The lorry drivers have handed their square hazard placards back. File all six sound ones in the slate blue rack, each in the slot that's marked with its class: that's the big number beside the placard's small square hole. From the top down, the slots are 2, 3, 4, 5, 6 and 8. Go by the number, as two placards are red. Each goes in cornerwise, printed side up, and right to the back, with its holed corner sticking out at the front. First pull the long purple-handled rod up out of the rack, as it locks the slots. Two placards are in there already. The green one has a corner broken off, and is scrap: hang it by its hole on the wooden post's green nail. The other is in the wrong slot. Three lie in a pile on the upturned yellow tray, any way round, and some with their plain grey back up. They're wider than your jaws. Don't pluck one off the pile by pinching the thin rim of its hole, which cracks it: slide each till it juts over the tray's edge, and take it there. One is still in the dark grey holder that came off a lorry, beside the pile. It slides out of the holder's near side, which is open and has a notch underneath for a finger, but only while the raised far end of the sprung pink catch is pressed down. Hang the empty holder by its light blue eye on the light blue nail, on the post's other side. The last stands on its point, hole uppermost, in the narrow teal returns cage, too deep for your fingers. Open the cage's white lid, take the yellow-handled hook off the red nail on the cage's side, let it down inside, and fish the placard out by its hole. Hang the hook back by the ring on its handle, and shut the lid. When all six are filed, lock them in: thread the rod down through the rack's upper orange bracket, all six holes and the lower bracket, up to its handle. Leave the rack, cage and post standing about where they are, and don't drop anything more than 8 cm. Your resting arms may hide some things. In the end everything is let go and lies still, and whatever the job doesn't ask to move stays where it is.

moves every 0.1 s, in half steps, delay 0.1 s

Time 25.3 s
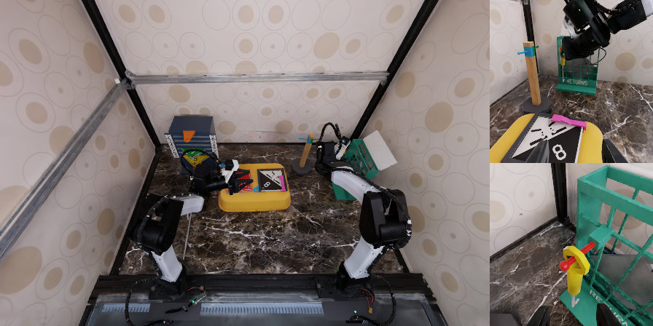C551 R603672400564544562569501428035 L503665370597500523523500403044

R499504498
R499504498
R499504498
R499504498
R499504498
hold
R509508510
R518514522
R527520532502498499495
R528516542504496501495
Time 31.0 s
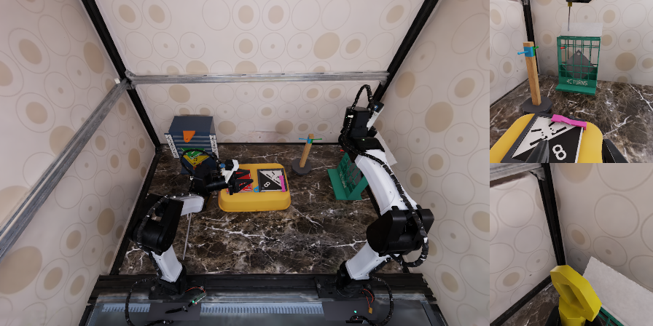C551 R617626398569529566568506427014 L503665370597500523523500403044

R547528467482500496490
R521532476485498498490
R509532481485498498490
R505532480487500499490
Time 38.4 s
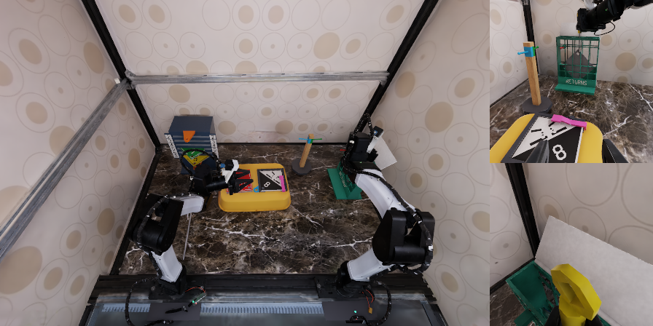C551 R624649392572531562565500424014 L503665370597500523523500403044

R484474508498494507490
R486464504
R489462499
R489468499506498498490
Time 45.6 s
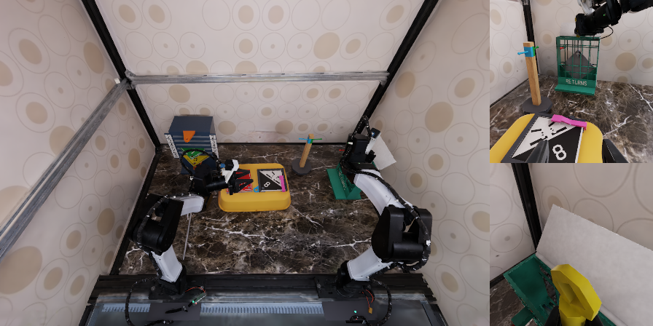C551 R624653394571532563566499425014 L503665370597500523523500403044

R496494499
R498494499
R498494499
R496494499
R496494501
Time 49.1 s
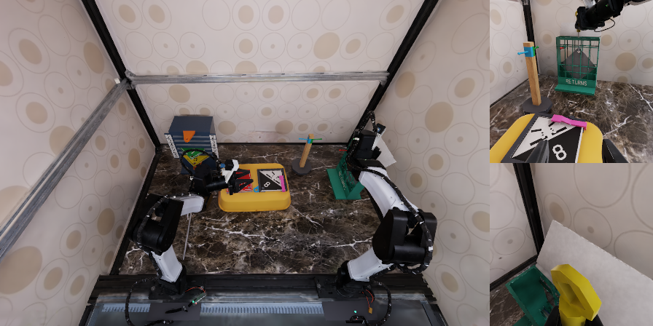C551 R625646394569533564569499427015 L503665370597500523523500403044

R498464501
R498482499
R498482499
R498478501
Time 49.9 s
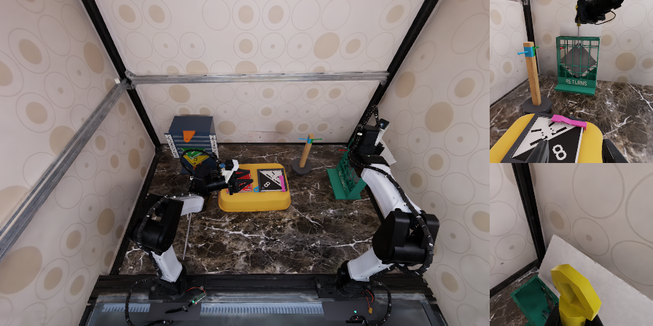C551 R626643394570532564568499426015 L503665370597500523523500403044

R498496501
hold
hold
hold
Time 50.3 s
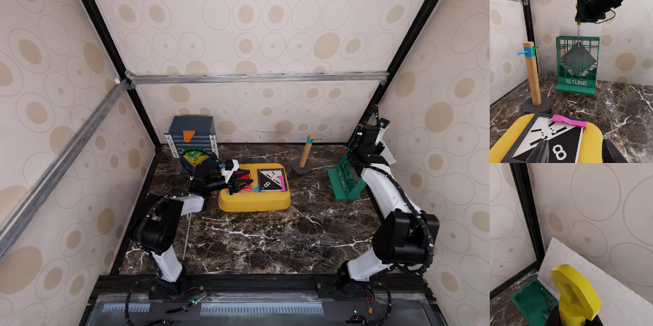C551 R626642394570532564567499426015 L503665370597500523523500403044

hold
R498482499
R495464495498500501490
R492444492501500502490
R491438490
R494438487498500501490
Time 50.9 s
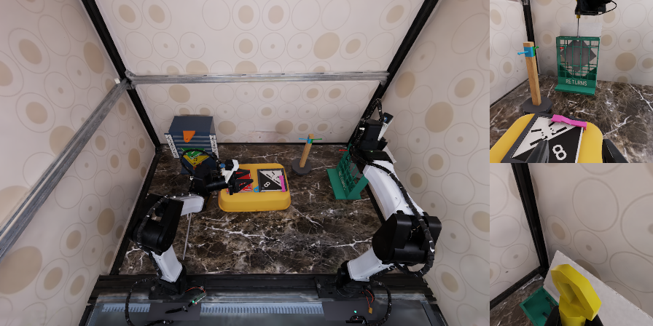C551 R625632394570530565567502426015 L503665370597500523523500403044

R498436486498500501490
R500434485498500501490
R501434487498500501490
R499440490
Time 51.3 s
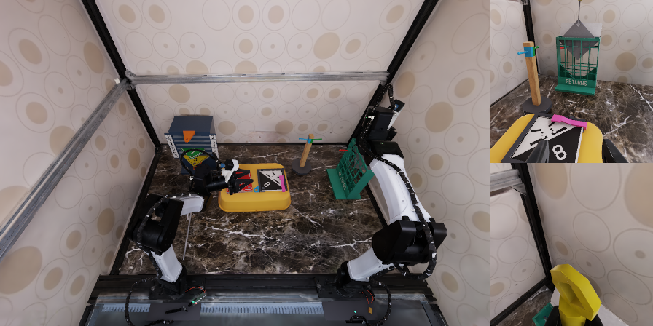C551 R624616392570525567567507426015 L503665370597500523523500403044

R501448496494500502490
R501458502490500501490
R500466506486498502490
R498462509486496502490
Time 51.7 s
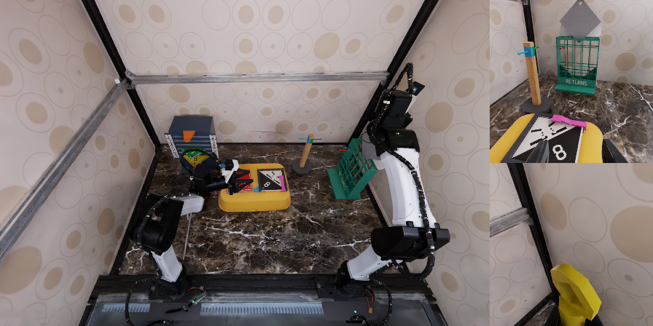C551 R624599389571521568567511427015 L503665370597500523523500403044

R497456511490494501490
R471474514490478501490
R446498516487460499490
R416532518483440498490
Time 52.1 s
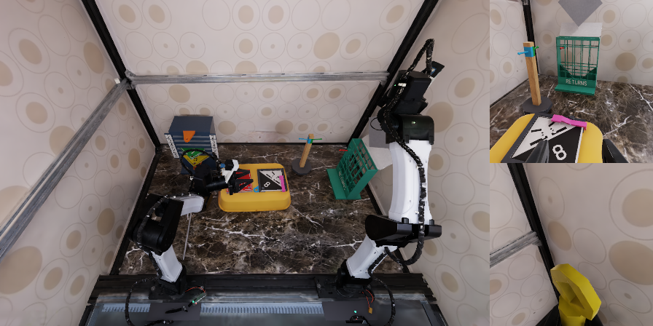C551 R623586388568517571570514430014 L503665370597500523523500403044

R394538514482426496490
R383530502488420495490
R378510499497418495490
R378508501501420496490
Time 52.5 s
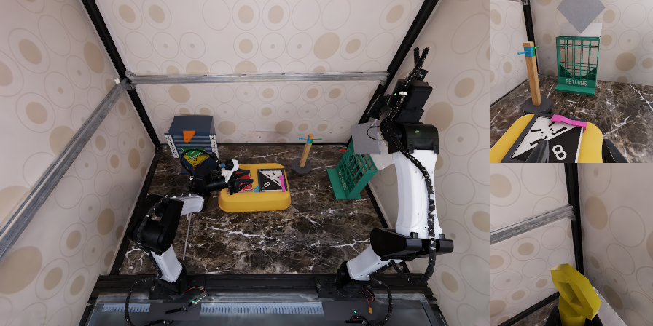C551 R608591386541524588589510456014 L503665370597500523523500403044

R377514504501420496490
R378526507498422494490
R377532506498424492490
R381534503500426492490
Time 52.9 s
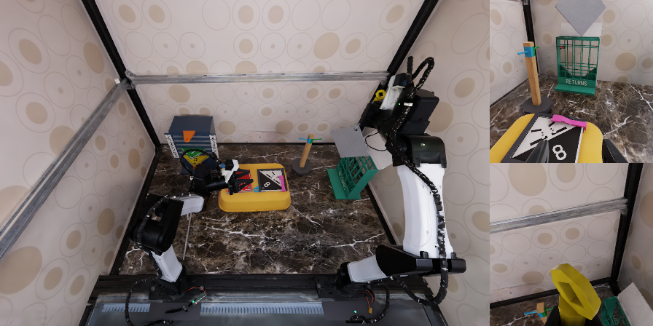C551 R593593384509525596599509488014 L503665370597500523523500403044

R382536498502428491490
R385538495504432493490
R384538493504434493490
R386540493504436493490
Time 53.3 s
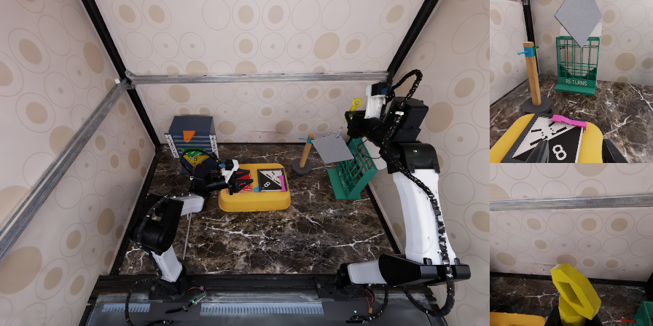C551 R577600382481527594598507518014 L503665370597500523523500403044

R390542492506436492490
R392546489506436492490
R391546485504438493490
R390544484506438492490
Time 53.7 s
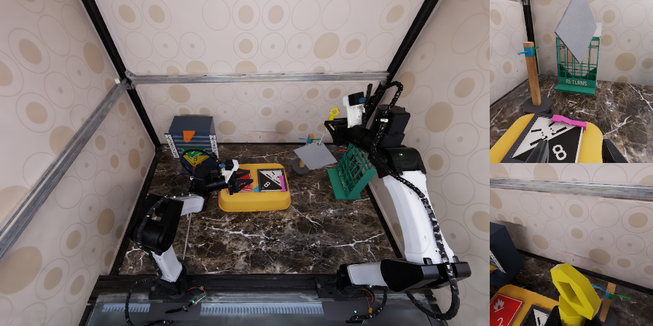C551 R562608381457529585590505544014 L503665370597500523523500403044

R392544483507436494490
R395552486505438495490
R396558488500438494490
R403562494498446494490
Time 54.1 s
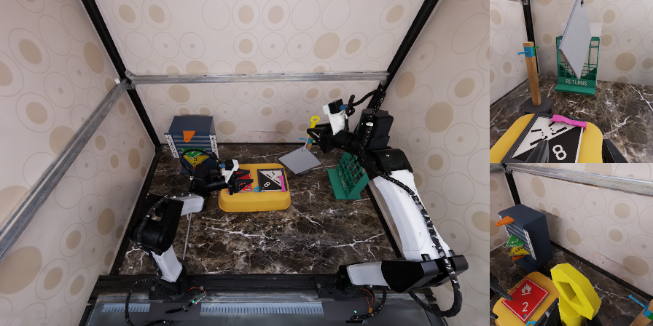C551 R548612377436528571575502566014 L503665370597500523523500403044

R416562495498454494490
R433554495499464496490
R441546495499472498490
R445544496499476498490
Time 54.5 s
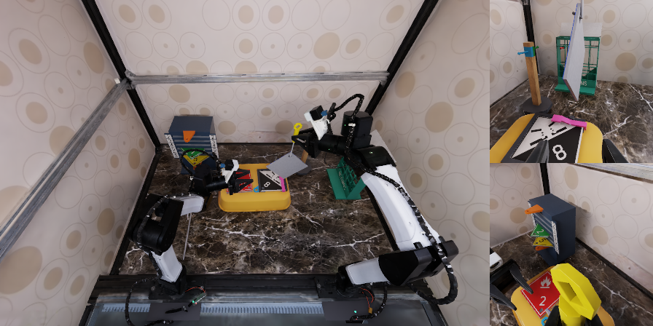C551 R537617376426531560563500578014 L503665370597500523523500403044

R448546497498478499490
R463542500498482499490
R476538504496486499490
R485532506498488499490
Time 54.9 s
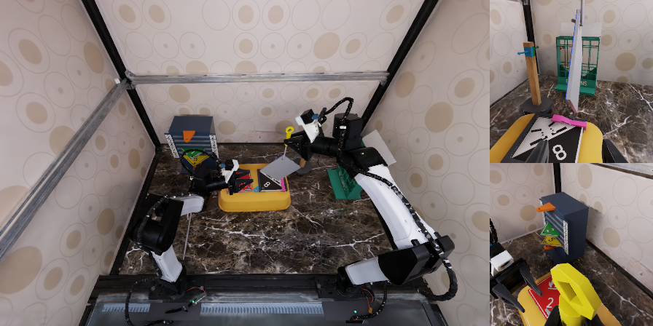C551 R532619375423531556559500581014 L503665370597500523523500403044

R487528506498490499490
R486528504496490501490
R486528504496490501490
R488526503496490501490
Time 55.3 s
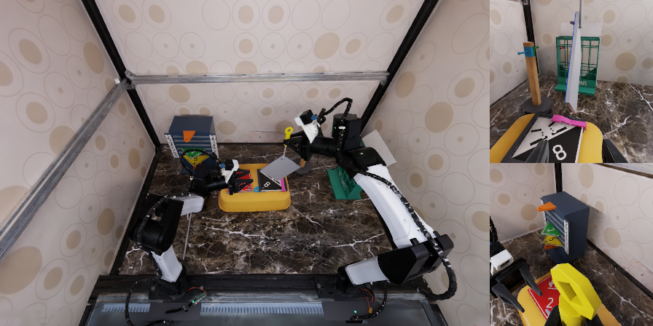C551 R532621375422531555558500582014 L503665370597500523523500403044

R492518502498494499490
R498506501
hold
R501498498
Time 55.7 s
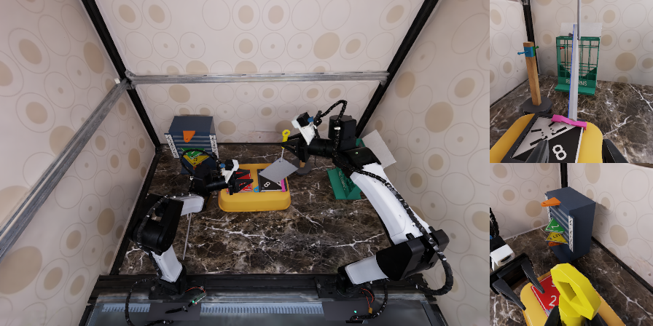C551 R530623376421532552555501583014 L503665370597500523523500403044

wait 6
R502496499
R502496499
R501496498 L520500505502506499500
R502496499 L540500512502512499500
R502496499 L559500520502514499500
R502496499 L568502521500514500500
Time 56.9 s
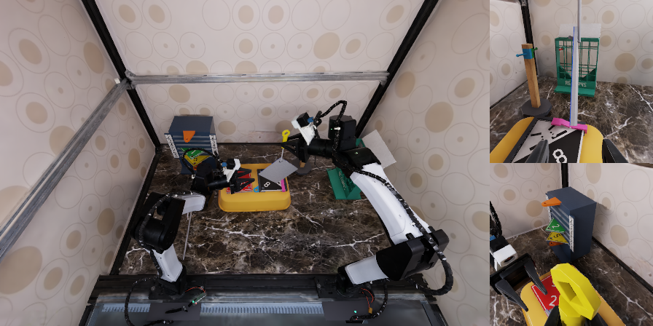C551 R530624376421532552555501583015 L507664372598499520520501402044

R502496499 L566504514498510501485
R501496498 L563506510498506501485
R501496498 L543510507496504501492
L523512508
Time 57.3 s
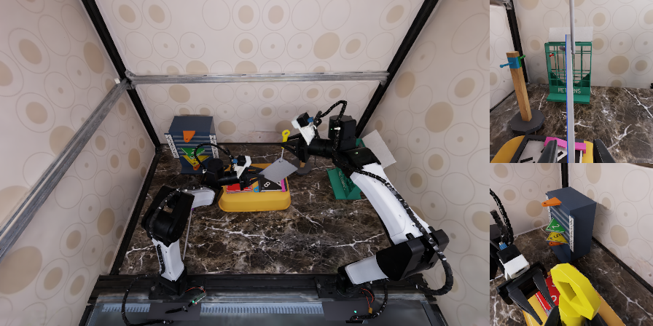C551 R530623376421532552555500583015 L517663372599498514514503401030

L509512510
L504510509
L504510509496498501470
L504510509496498501470
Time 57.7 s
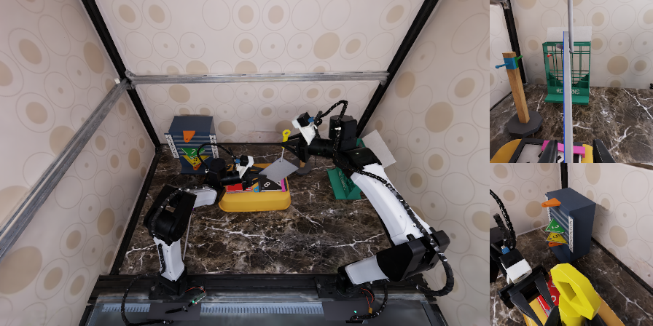C551 R531623376421532552555500583015 L518663373599499514514502401010

L504508507496498501490
L504510501
L504510499
L504510499
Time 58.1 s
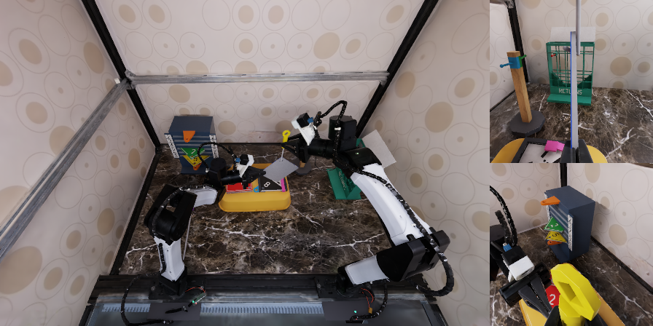C551 R531624376422533553556499583014 L518663374599499516516502401005

R498496499 L503510497
R498496499 L501510498
R498496499 L501508498
R498496499 L501508498
R498496499 L501508498
R498496499 L502508499
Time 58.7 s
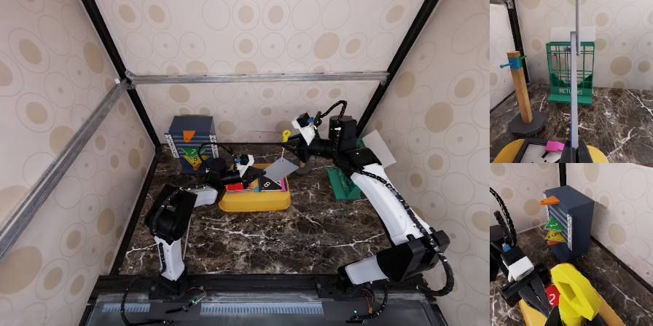C551 R531624376422533553556500583014 L518663374599499516516502401005

R498496499 L500508500
R496496499 L500506500
R496496499 L500506500
R496496499 L500506500
R498496499 L500506500
R498496501 L500506500
R498494499 L500506500
R498496499 L500506500
R498496501 L500506500
R498496501 L500506500
R498500499 L500506500
R498506499 L500506500
R498510492 L500506500
R499512488
R500508477
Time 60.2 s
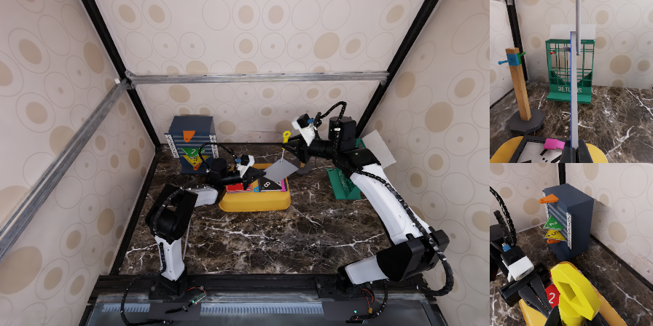C551 R531626376422533553557501582014 L518665374599500516516500401005

R502504468 L499490498
R502502460 L499488498
R504504460 L498488501
R504506453 L497488505
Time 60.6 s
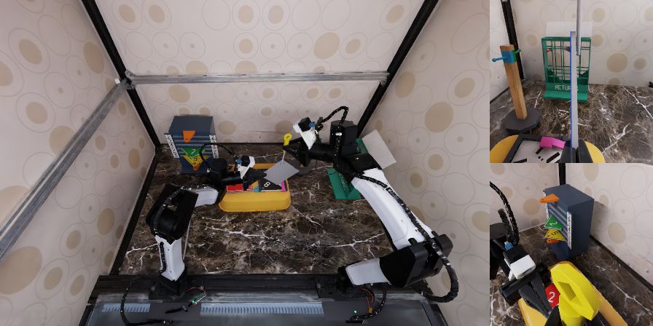C551 R532626374422531554557499582014 L519665373599500513513501401005

R505508449 L496492507
R503510456494496500490 L492494510500494500496
R499512465492496500490 L493496512498492501496
R495514472490496501490 L493498512498492501496
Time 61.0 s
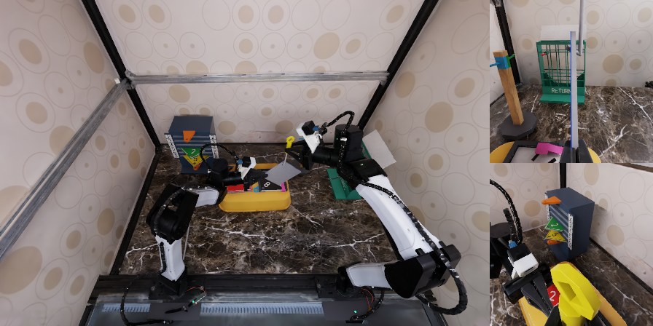C551 R533625370422529555557497582014 L520664371599499511511503401005

R495516474489496499490 L493500512496492501496
R495514474489496499490 L493500512498492501496
R495514474489496499490 L493500512498494501496
R496516476489496499490 L495500512498494501496
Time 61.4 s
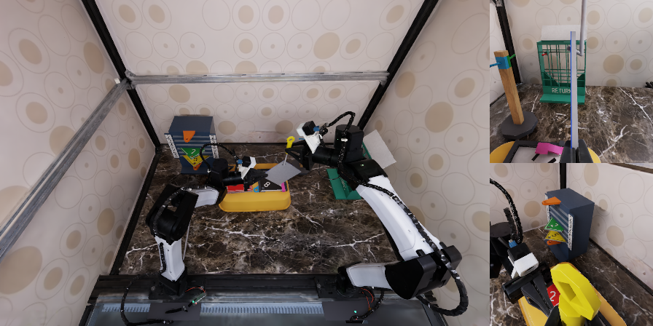C551 R534625370422529555557496582014 L519664371599499511511503401005

R494516479487496499490 L495502512498494501496
R494514487491498498490 L497502505
R510522514495508495490 L508486481509512496496
R516530531496512493490 L514478474513518494496
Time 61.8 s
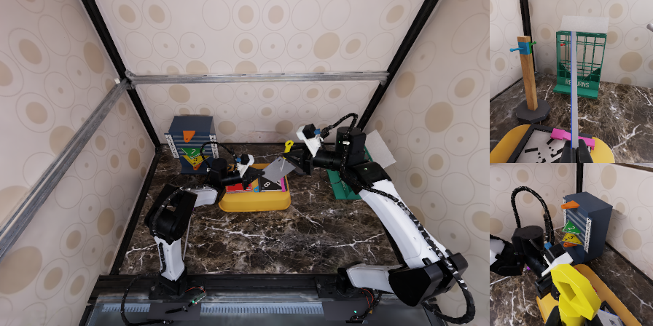C551 R530623363417528548550501587014 L517667377597503522522496403005

R514528531496512493490 L512478474513518494496
R514526529498512492490 L510480477513516494496
R512520524498510494490 L508482481511512495496
R508508514501506496490 L505486486508510498496
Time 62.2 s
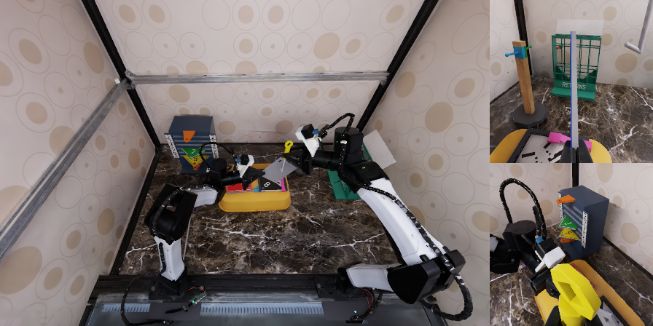C551 R532626366420531550554502584014 L517665375598501518518499402005

R504500507 L504492493504506499496
R501496502 L503496497
R500494500 L502496501
R499494498 L502496501
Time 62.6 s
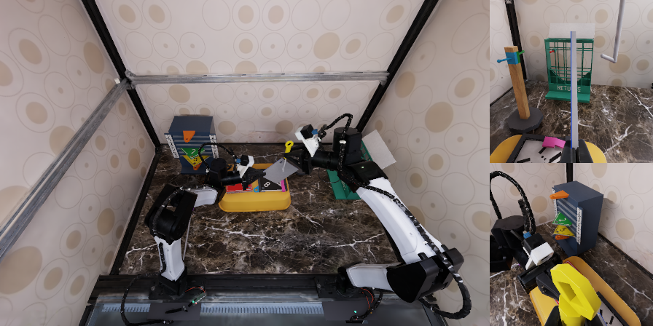C551 R532627367421532552555501584014 L518665373599500515515500401005

R499494498 L503498503
R499494498
R499494498
R499494498
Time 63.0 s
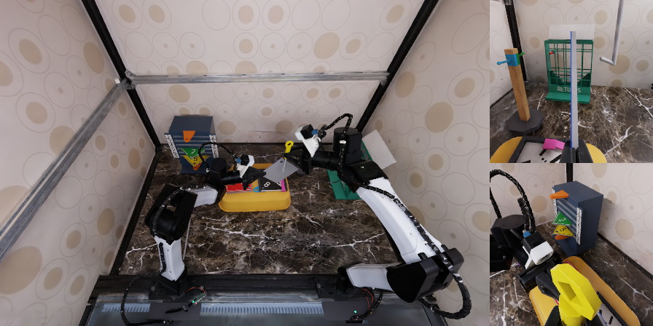C551 R532627367421532552555501584014 L518664374599500515515501401005

R499494498
R499494498
R524506506498518499490
R549516514493534498490
R593536517488562495490
R625550519484582494490
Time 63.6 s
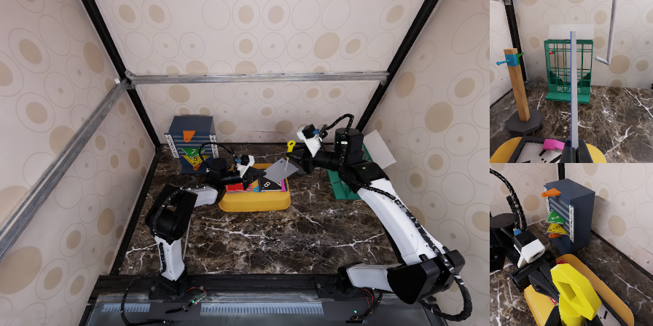C551 R538629368428535560565501576014 L518664374599500515515501401005

R637560526484592496490
R636562538487594499490
R630574555492594500490
R626574568498592501490
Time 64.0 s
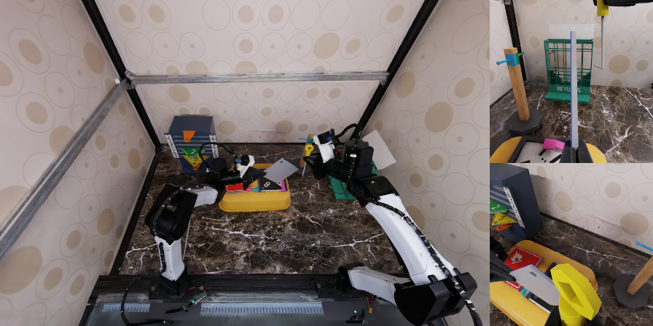C551 R557640371461544581591503542014 L518664374599500515515501401005

R619570576504590501490
R615568583511590501490
R612570588513590503490
R611570584517590502490
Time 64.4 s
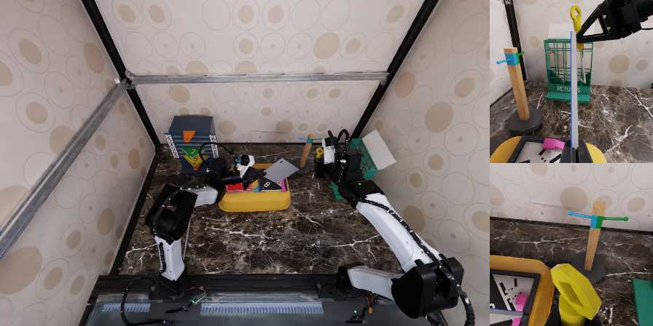C551 R572656382497548588600501503014 L518665374599500515515500401005

R613562582521594501490
R612556578526596497490
R607552575530598494490
R600544575533600493490
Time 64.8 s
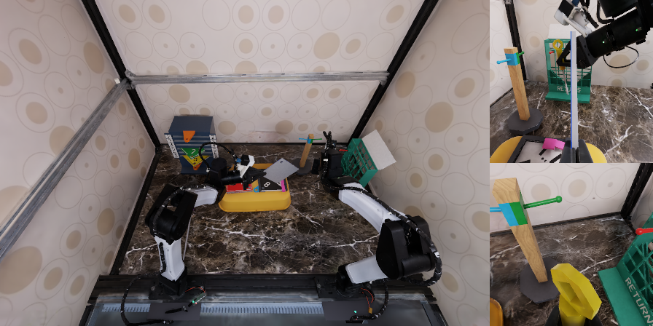C551 R586673395535547581593495462014 L518664374599500515515500401005

R589520570537586492490
R578506562537572492490
R571490535530548496490
R569482519522530498490
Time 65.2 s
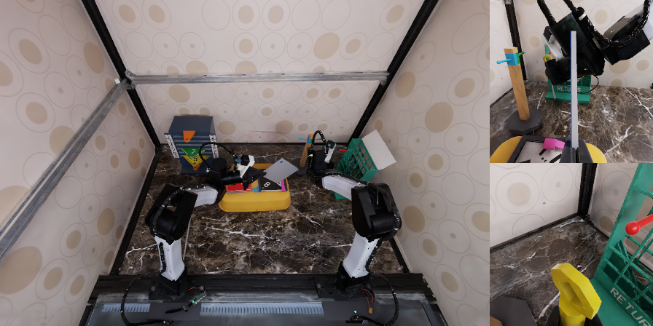C551 R597682407563538568575495434014 L518665374599500515515500401005

R550478503516518500490
R528480503512512499490
R507484502510506499490
R501486502510506497490
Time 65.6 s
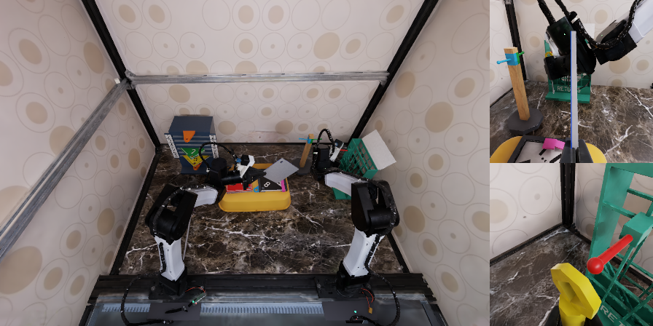C551 R603681407566536566571498430014 L518665374599500515515500401005

R501488502508506498490
R501490502508506498490
R502492499506504498490
R502496499
